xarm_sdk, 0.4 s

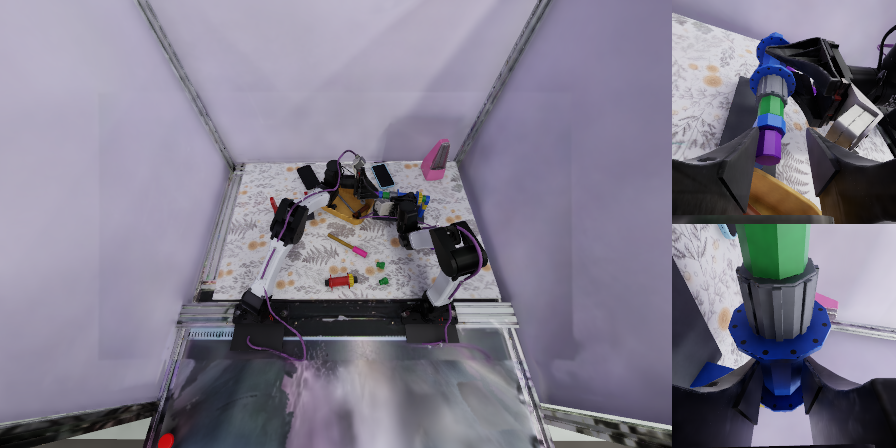R 443 -273 125, 96 -9 -26, 26 -3 97, 34. L 455 -133 147, -13 -99 1, -91 13 39, 48. Camera -174 11 958, 51 2 -86, 1 -100 -2
right.set_servo_cartesian([442.7, -272.9, 124.6, 104.9, -0.3, 84.9])
right.set_gripper_position(328)
left.set_servo_cartesian([454.8, -133.2, 147.0, 88.0, -67.3, -5.6])
left.set_gripper_position(469)

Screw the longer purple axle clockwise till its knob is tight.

right.set_servo_cartesian([442.8, -273.2, 124.7, 104.9, -0.3, 84.8])
right.set_gripper_position(0)
left.set_servo_cartesian([459.8, -128.9, 127.3, 89.9, -31.6, -6.9])
left.set_gripper_position(466)
